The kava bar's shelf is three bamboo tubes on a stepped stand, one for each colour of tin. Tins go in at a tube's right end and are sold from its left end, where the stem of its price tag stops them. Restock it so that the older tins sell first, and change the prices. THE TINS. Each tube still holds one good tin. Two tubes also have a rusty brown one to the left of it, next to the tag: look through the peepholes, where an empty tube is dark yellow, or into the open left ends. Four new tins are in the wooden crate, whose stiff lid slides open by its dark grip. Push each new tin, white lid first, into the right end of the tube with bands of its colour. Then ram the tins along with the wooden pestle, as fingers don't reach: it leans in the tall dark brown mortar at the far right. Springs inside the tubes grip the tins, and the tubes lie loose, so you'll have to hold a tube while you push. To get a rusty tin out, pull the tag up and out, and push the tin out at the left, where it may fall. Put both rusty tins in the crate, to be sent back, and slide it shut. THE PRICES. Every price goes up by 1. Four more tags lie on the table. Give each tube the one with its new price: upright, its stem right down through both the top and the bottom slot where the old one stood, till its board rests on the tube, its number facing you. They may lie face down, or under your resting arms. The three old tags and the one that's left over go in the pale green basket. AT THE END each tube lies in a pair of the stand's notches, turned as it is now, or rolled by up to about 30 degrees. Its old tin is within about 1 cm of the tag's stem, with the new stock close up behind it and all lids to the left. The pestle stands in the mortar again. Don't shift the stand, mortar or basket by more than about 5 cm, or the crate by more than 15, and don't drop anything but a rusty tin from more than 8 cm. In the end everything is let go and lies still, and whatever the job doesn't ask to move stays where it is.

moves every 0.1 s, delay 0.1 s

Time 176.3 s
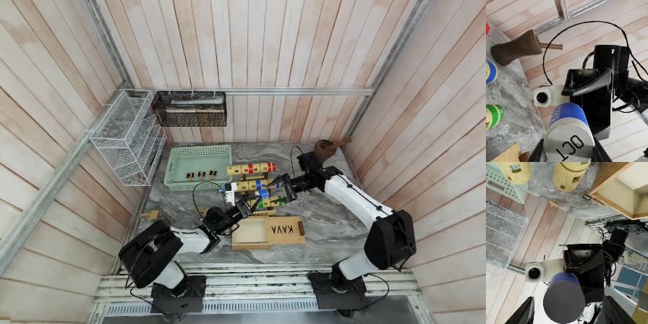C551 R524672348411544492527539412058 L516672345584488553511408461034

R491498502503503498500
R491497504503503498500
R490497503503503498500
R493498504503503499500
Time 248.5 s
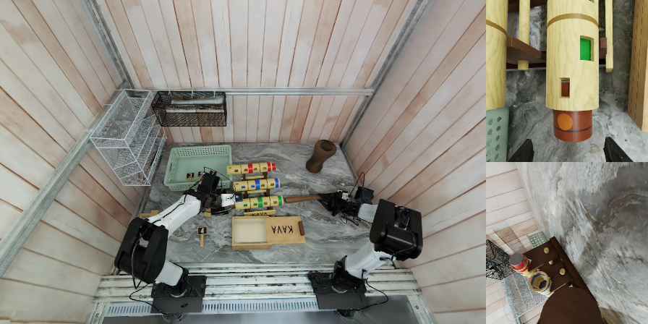C551 R590712367435543563506585448022 L484708357545584532510530405058

L511510500499502498500
L511511499
L510511500
L510511500
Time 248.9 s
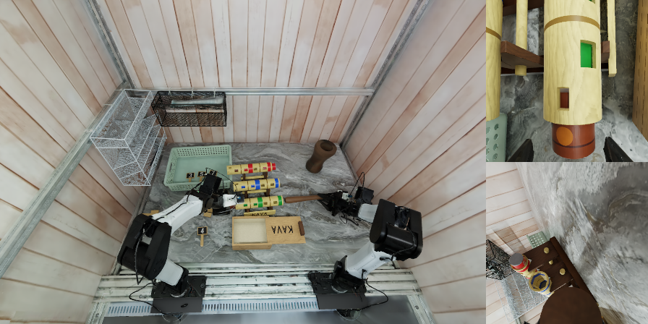C551 R590712367435543563506585448022 L486710358545583532509531405058

L508508499
L507506498
L505504497
L505504497
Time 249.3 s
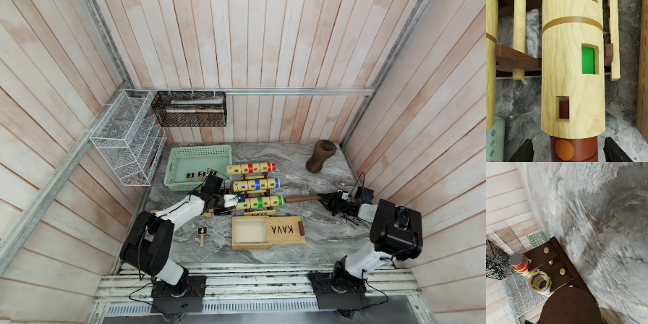C551 R590712367435543563506585448022 L487712358546583532509531406058

L505504496497501499500
L504504496497501500500
L504503497
L503501498
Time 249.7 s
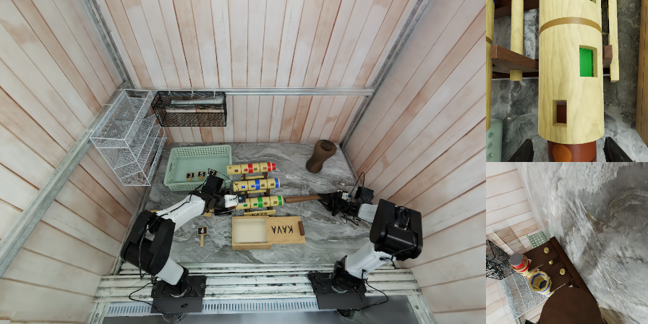C551 R590712367435543563506585448022 L487713358546583531509531405058

L502499499
L501499499
L501498499
hold
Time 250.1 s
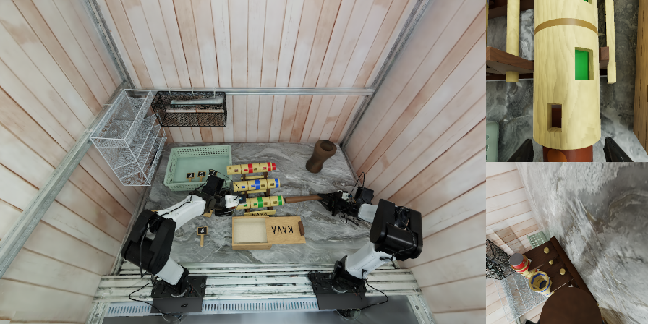C551 R590712367435543563506585448022 L488713358546584530509529405058

hold
L501498501
L501498502
hold
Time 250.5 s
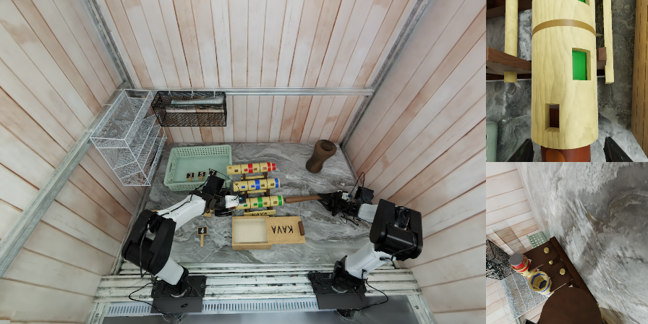C551 R590712367435543563506585448022 L488713357546584529509529405058

hold
hold
hold
L500500500500500500465
L500500500500500500465
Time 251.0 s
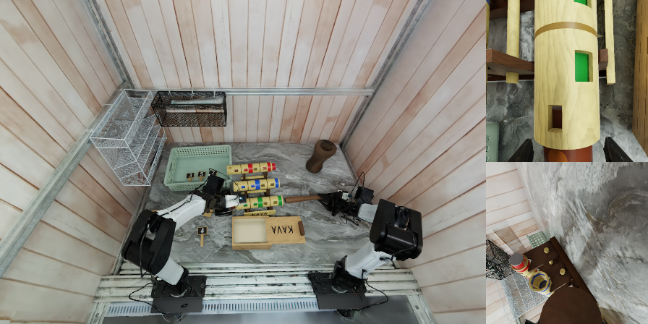C551 R590712367435543563506585448022 L488713358546584530509529405050

L500500500500500500482
L500500500500500500490
L500500500500500500490
L500500500500500500490
R513498507500501500490 L493500500
R526497514500502500490 L487500499
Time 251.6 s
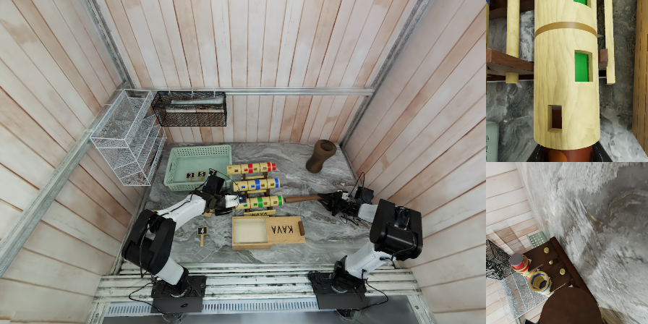C551 R590712367435543563506585448022 L488713358546584530509529405035

R537495521500503500490 L481500498
R527499515 L483501498
R514501518498500503490 L481500497
R505500524497500505490 L480500497
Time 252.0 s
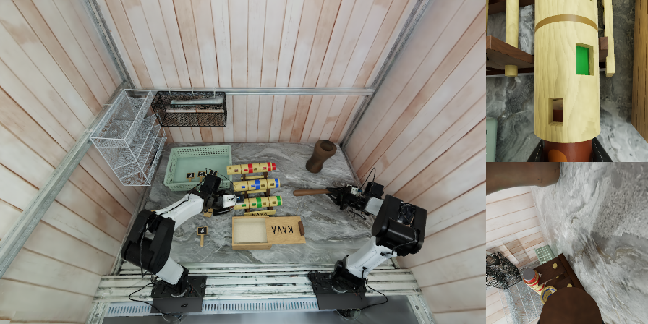C551 R602709373441544568507586450022 L485713358547584528508527404035

R505497536497501505490 L478500496
R495494541497502505490 L480493490501499501490
R485493543498503504490 L484486484500500502490
R478496542497504503490 L487480479499500502490
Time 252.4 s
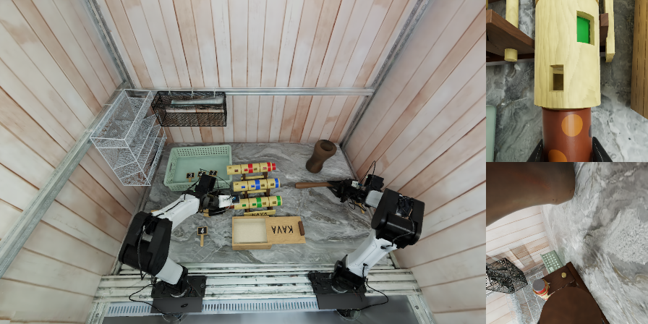C551 R603706385440542568504587450022 L480712356547584528509527404035

R485500532497505502490 L489485482
R482500528498506501490 L492485480497501503490
R477500525498507501490 L494482477496501504490
R466500527499507500490 L496476474496501504490
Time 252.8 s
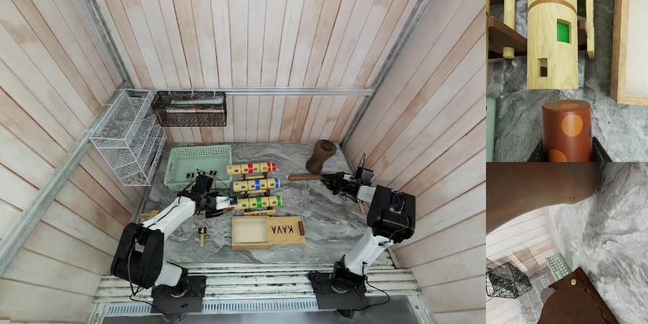C551 R596705392441542569502586449022 L478708351545586524508523403035

R472501521499506500490 L496477481498501503490
R487503514499506500490 L501479475496501504490
R501506508498506500490 L505482469494500505490
R505507505499506500490 L506484469494499505490
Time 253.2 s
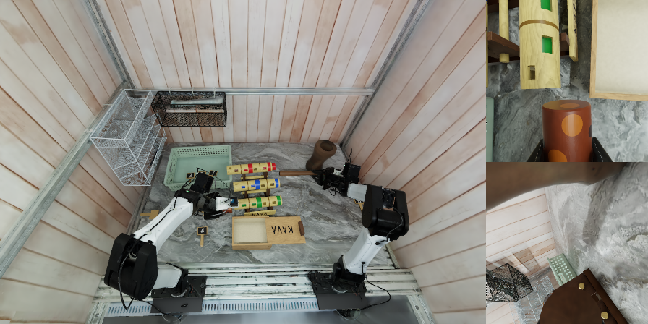C551 R587704397442543569501586448022 L481701344545587520504520402035

R503507504499504500490 L511486470494498505490
R503507504499503500490 L515491471494497505490
R502506503 L521494468493497506490
R502506503 L525498472493496506490
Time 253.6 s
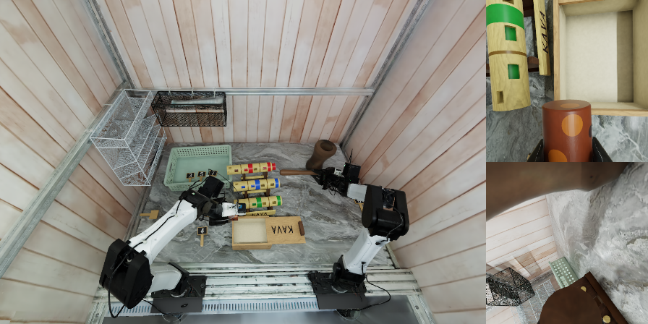C551 R588704397443543570500585448022 L487697335542590513500514401035

R501506502 L528500479494495506490
R501505501 L530504485493495506490
R500503500 L531512494493494506490
L532516502494494506490
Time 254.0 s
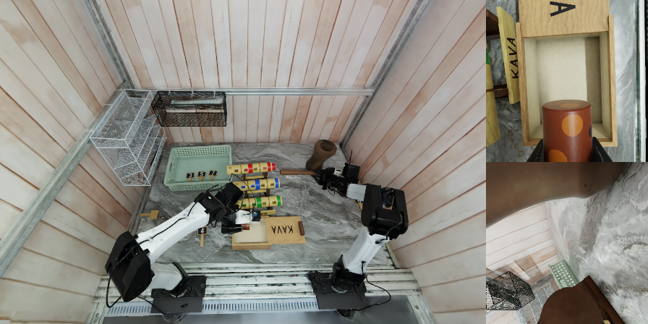C551 R588705398444543571499585447022 L499697326538592505498506400035

L533518507495495506490
L528525510497496504490
L521530511500497502490
L511527510501497501490
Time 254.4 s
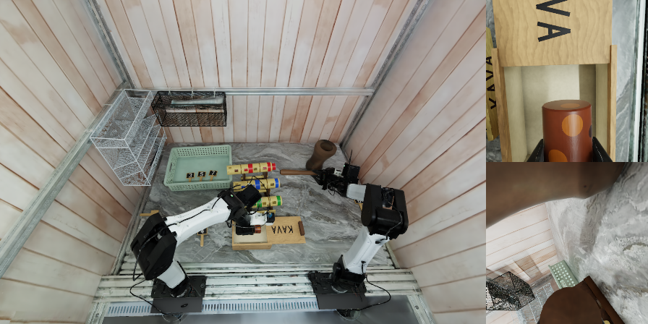C551 R588706398445543571499585447022 L510706326532595497500497400035

L505526508502498500490
L501527505503498500490
L498527503
L498523503
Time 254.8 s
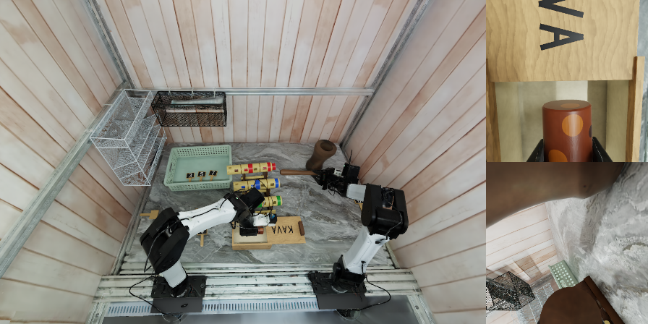C551 R588706398445543571499585447022 L512713327532595497501497400035

L499519504
L498516504
L497516503
L496516502
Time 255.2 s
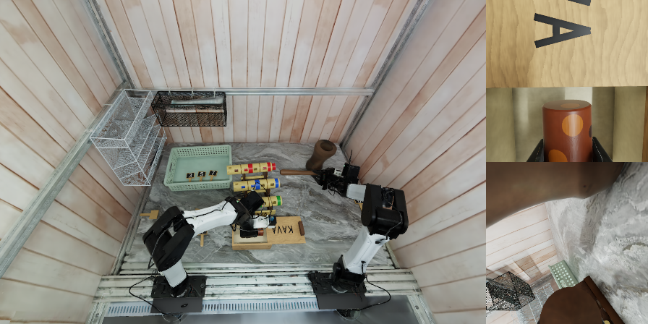C551 R588706398445543571499585447022 L512717327533594498501497400035

L496516502
L495516501
L495514501
L495511501
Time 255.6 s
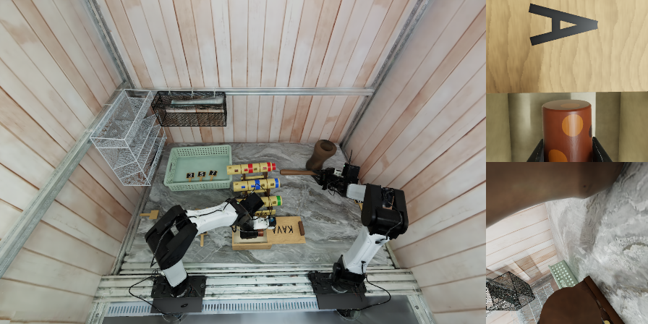C551 R588706398445543571499585447022 L512720328534594498501497400035

L495508501
L495507501
L494507501
L494506500
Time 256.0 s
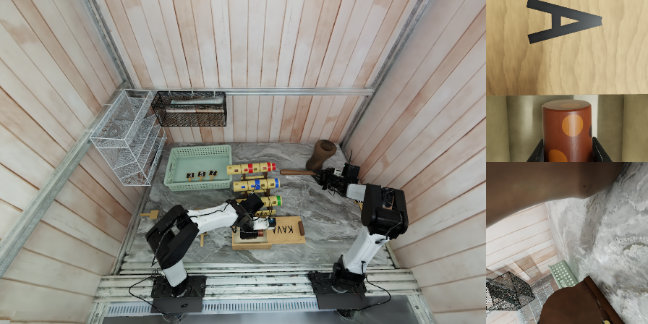C551 R588706398445543571499585447022 L512721328533594499502498400034

L497504501
L498502501
hold
hold
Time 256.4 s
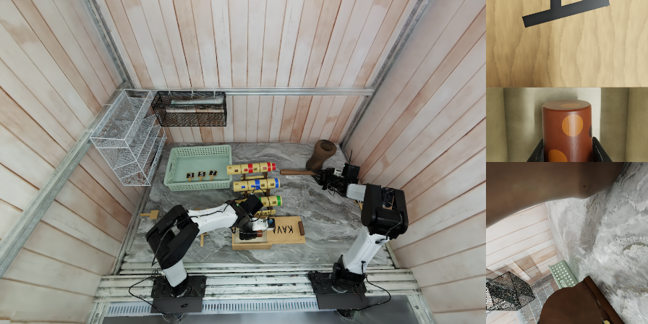C551 R588706398445543571499585447022 L511722328532595500502499400034

hold
hold
L500500499499500500525
L500500499499500500525
L500500500499500500517
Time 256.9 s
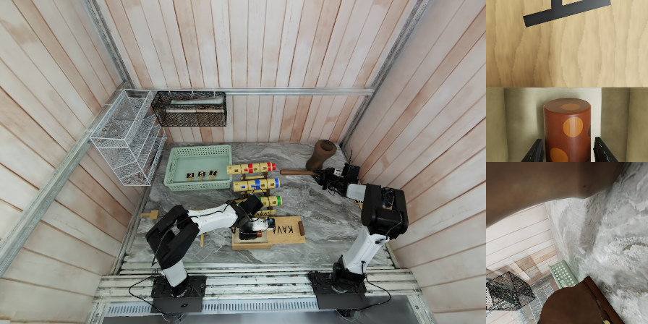C551 R588706398445543571499585447022 L511722328532595500502499400050

hold
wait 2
L500480499
L500461499
L500443501
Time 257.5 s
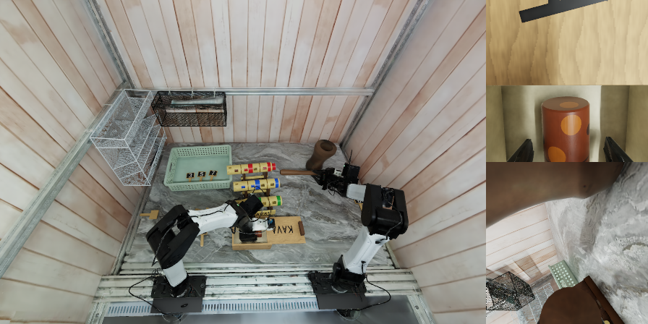C551 R588706398445543571499585447022 L511721328530595499502498400058

L500431503
L495428510504500498500
L489431517506499499500
L484436529508499500500
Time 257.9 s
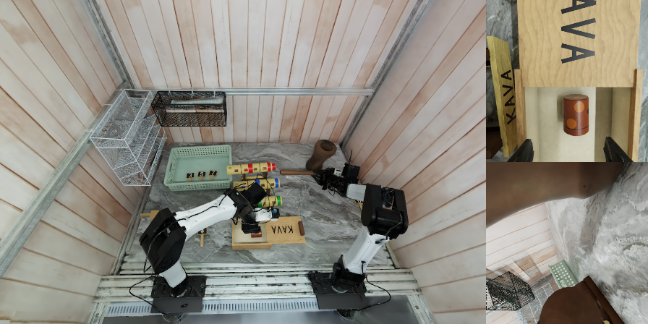C551 R588706398445543571499585447022 L514703331534594502502502400058

L482439538511499500500
L482453542511499500500
L483470541510500501500
L485485540509501503500
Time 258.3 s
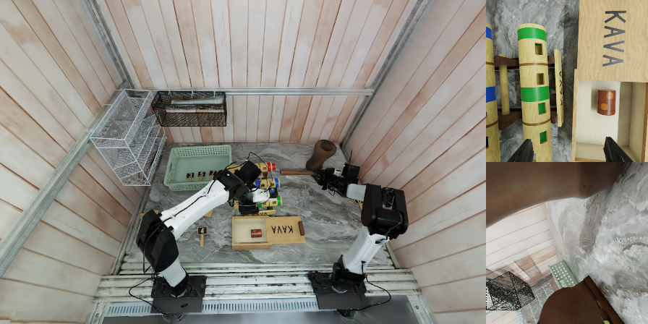C551 R588706398445543571499585447022 L512684344539591513506512401058

L489493529506501503500
L491493532507501502500
L491492537509501500500
L491491546510500499500
